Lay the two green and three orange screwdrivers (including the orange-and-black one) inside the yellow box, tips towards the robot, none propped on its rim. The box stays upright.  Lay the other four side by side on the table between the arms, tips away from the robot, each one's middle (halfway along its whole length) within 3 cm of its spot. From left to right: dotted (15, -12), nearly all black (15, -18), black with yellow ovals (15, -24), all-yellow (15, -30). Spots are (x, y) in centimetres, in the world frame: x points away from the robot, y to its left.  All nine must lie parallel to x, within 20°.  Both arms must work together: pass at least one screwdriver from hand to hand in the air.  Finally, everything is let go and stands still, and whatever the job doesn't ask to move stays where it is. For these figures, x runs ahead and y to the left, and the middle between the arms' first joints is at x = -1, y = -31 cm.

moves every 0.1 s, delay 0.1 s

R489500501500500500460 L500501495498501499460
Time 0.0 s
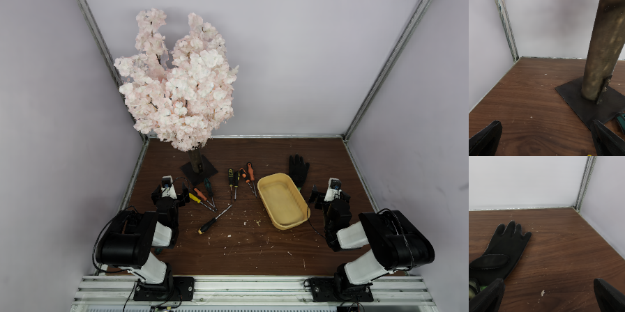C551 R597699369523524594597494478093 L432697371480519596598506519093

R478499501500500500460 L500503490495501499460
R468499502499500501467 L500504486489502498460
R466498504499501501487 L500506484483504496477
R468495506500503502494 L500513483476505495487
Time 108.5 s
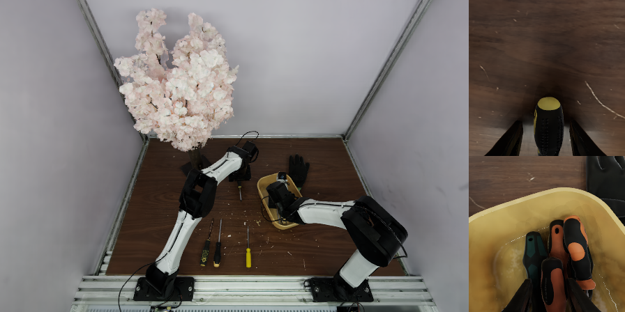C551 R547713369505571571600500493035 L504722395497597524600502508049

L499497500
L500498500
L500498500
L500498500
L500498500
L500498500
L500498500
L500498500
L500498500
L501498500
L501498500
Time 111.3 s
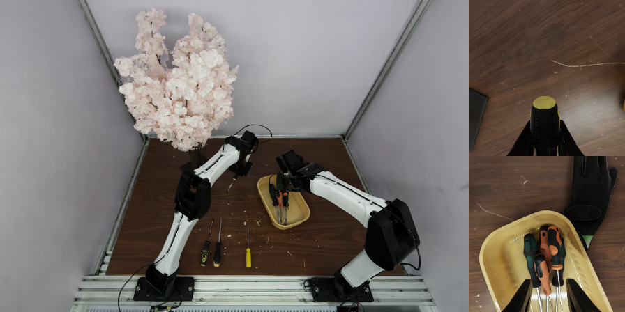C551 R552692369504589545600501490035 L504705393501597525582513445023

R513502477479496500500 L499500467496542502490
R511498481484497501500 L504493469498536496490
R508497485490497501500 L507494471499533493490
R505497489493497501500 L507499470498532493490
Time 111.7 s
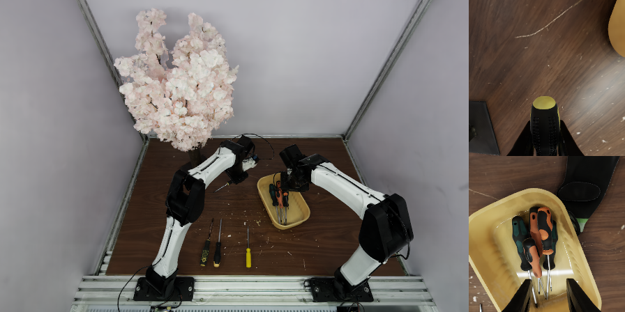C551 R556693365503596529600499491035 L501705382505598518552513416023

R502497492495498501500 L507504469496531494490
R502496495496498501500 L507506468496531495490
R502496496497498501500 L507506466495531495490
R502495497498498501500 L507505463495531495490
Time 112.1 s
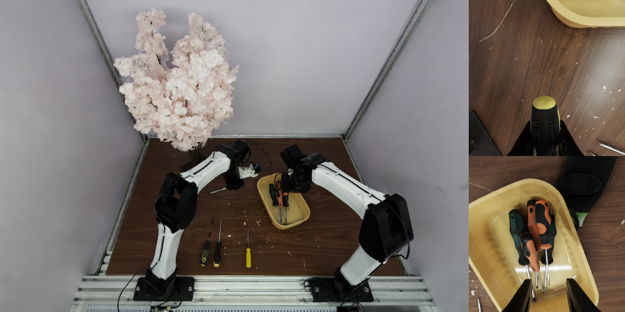C551 R556693364503597526600499492035 L500704373513599511528507404023

R502496498 L508504462494532495490
R501497498 L508504460494532496490
R500497499 L507505458493532497490
R500498500 L504506455492532498490
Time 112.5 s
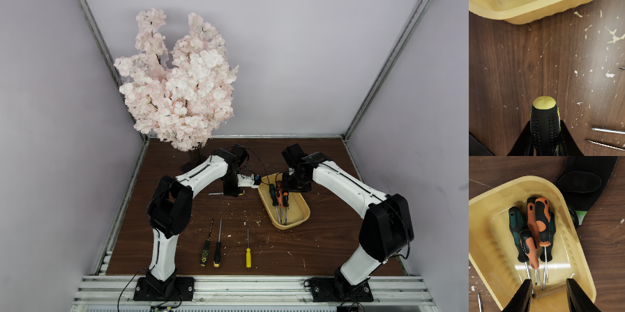C551 R557693363502597524600499494035 L500703363517598504500504400023

L503506454491532498490
L501506453490531499490
L501506453490531499490
L499506451490531500490
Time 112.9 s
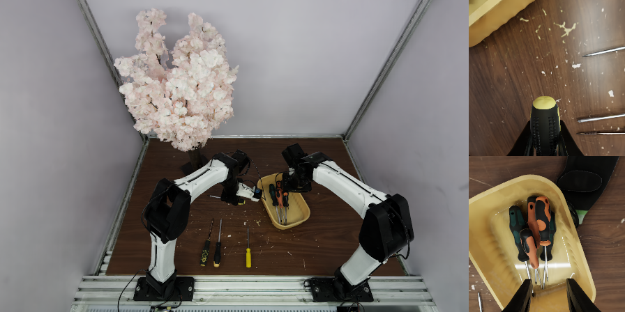C551 R557693363502597524600499494035 L501703353518598495471500404023

L499506451489531501490
L498505451489531502490
L497505451489531502490
L495505449489531503490
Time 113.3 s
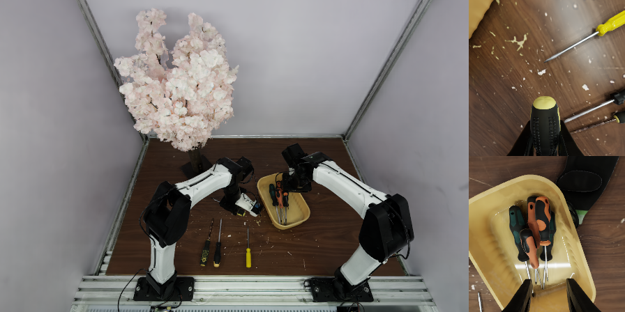C551 R557693363502597524600499494035 L501703342513598485445495417023

L493505449489530503490
L493504450490530504490
L492505451490530505490
L491506452490529506490
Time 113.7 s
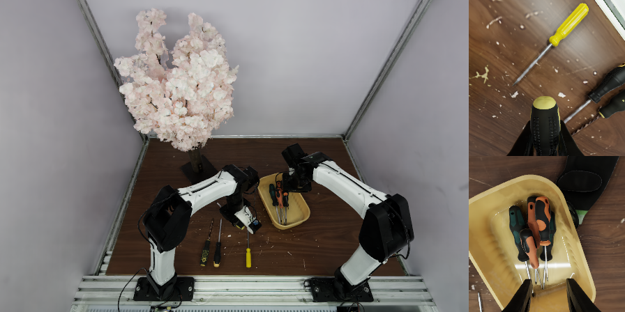C551 R557693363502597524600499494035 L501703330505597478423490437023

L489508454491529507490
L486510455491529508490
L486514457492529509490
L486518459493529509490
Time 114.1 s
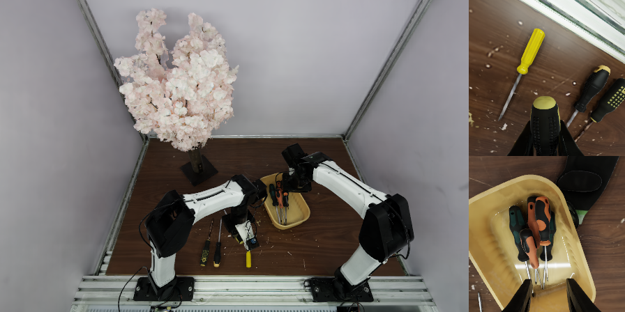C551 R557693363502597524600499494035 L502704319495596474409485462023

L486515470494521508490
L487519478494519508490
L488522484495518507490
L489524485495516508490
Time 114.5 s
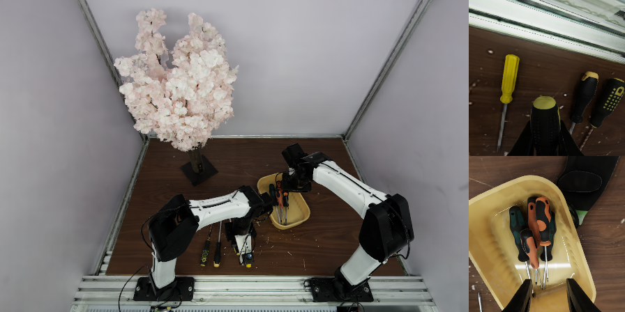C551 R557693363502597524600499494035 L501707312486596475403481483023

L490526486494512508490
L491526490494507507490
L490526491495505507490
L490523491495504506490
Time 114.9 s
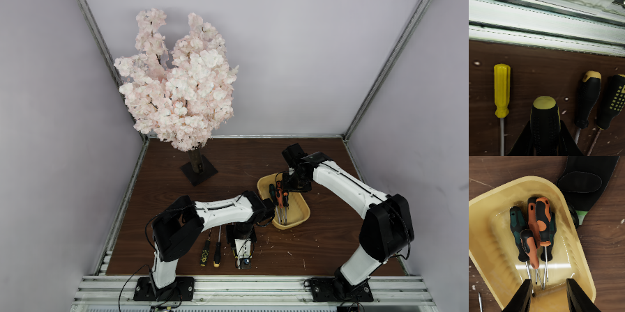C551 R557692363502597524600500494035 L500711310482595477402479493023

L490522491495503506490
L490522490495502506490
L490523490495502507490
L490522490495502507490
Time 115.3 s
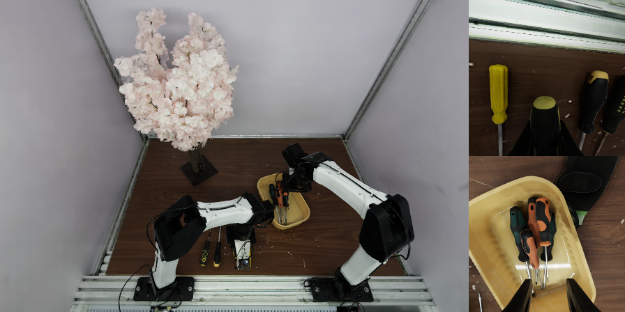C551 R557692363502597524600500494035 L500714310482596477402480494023

L490519490494502507490
L490516489494502507490
L489514489494502507490
L489513489494502507490
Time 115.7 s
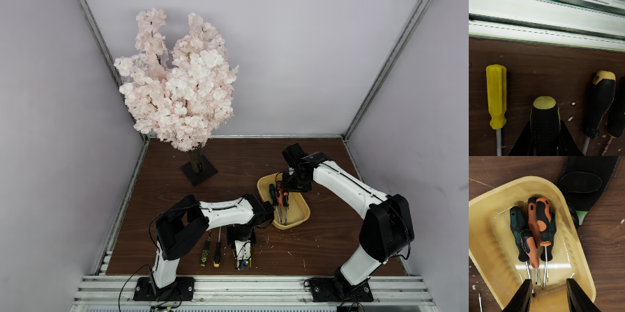C551 R557692363502597524600500494035 L501716311482596477402480494023

L489513489494502507490
L489513489494501507490
L490511490495501506490
L493505492496501504490
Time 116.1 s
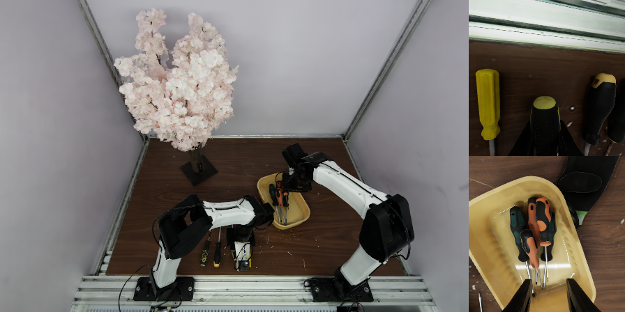C551 R557692363502597524600500494035 L499718310478594475403476495023

L497500495
L498499496
L498499497
L498499497
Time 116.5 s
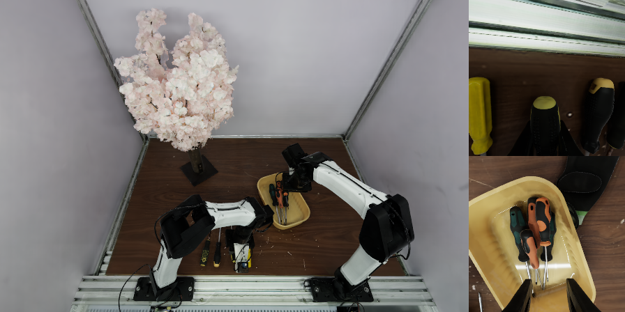C551 R557692363502597524600499494035 L498719309476594474403474497023

L499499498
hold
hold
hold
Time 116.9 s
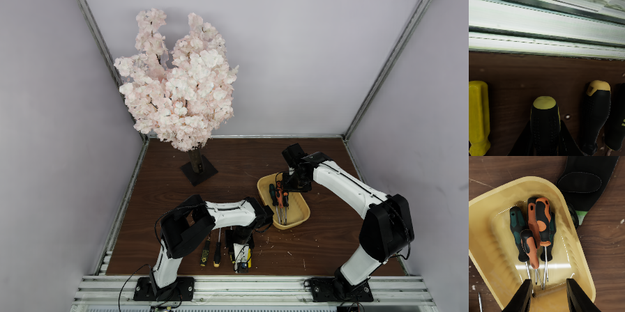C551 R557692363502597524600499494035 L498719308475593473404473497023

hold
hold
L501500501501500499519
L501500501501500499519
L501500501501500499513
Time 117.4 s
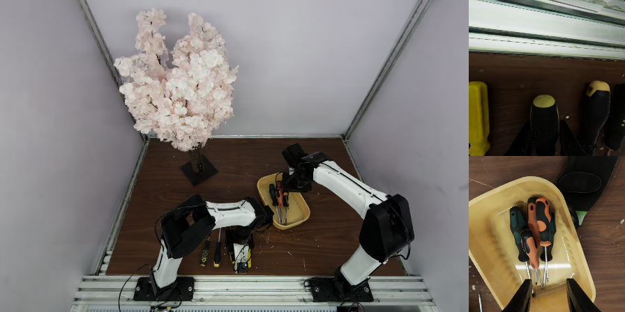C551 R557692363502597524600499494035 L498719308475593473404473497034

hold
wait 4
L501489501
L501479501
L501464501
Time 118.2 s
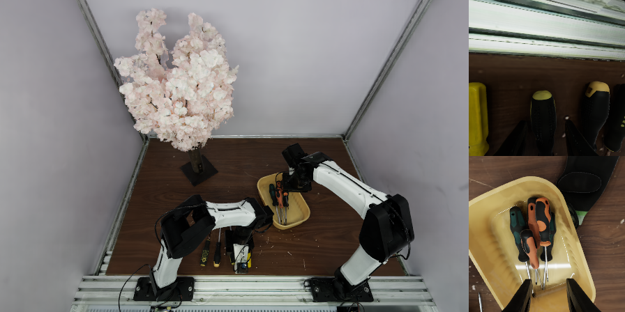C551 R557692363502597524600499494035 L497719307475593472404473497040

L502452502
L501453501
L497460499
L494474497499499503500
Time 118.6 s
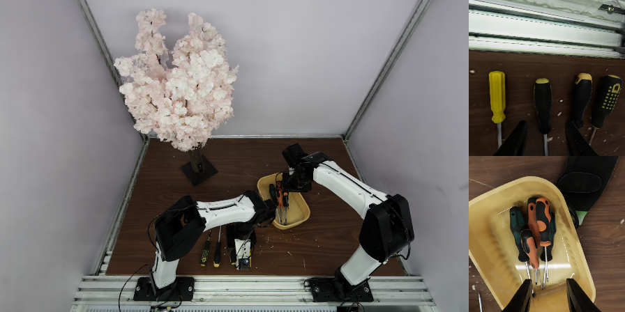C551 R557692363502597524600499494035 L499708309478594474403476497040

L494484497499499503500
L496489498
L498491500
L500492501
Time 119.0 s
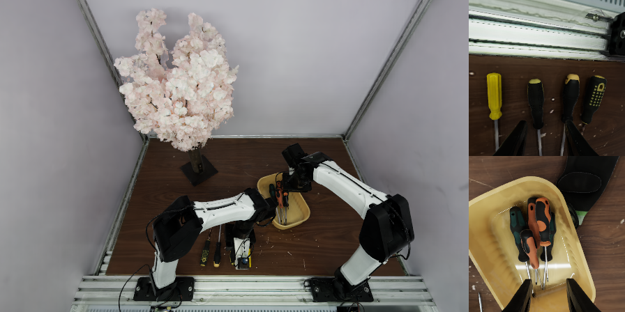C551 R557692363502597524600499494035 L498705308475593473404473497040

L501492501
L501493501
L500495501
L500497500
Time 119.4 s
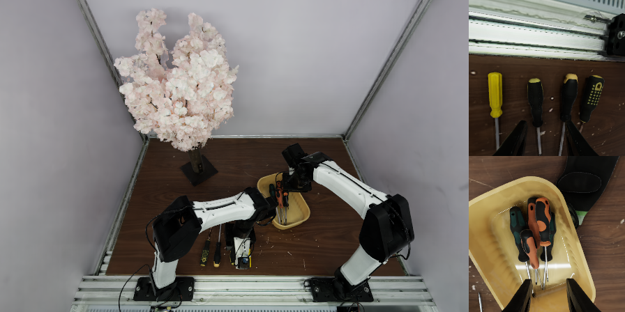C551 R557692363502597524600499494035 L498703308475593473404473497040

hold
hold
hold
hold
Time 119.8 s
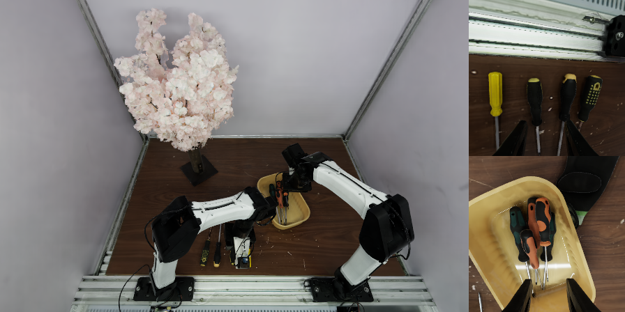C551 R557692363502597524600499494035 L498703308475593473404473496040

hold
hold
hold
hold
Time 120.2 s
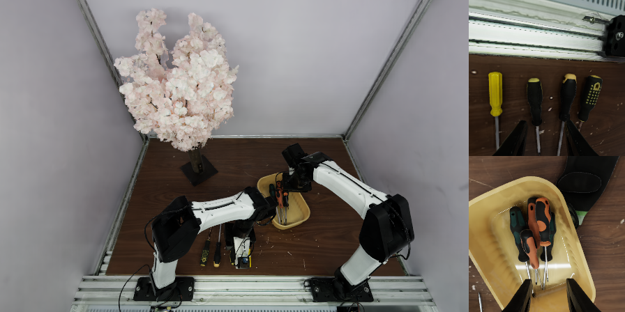C551 R557692363502597524600499494035 L498703308475593473404473496040

hold
hold
hold
hold
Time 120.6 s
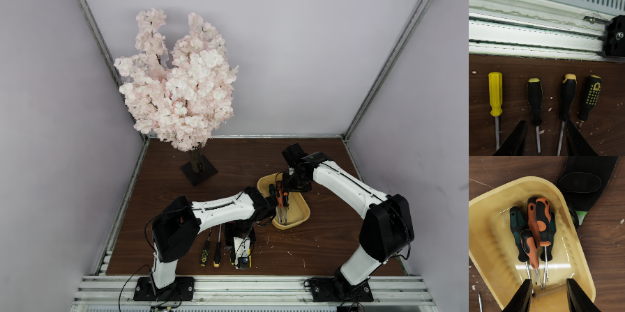C551 R557692363502597524600499494035 L498703308475593473404473496040

hold
hold
hold
hold
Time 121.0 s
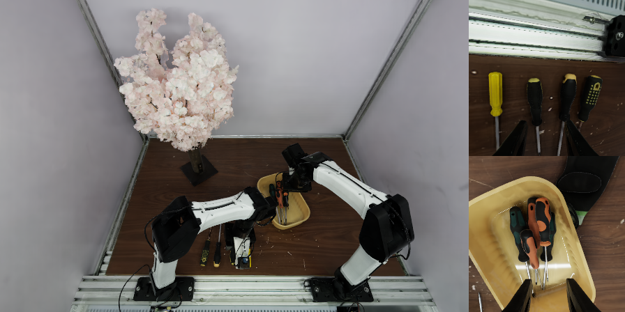C551 R557692363502597524600499494035 L498703308475593473404473496040

done
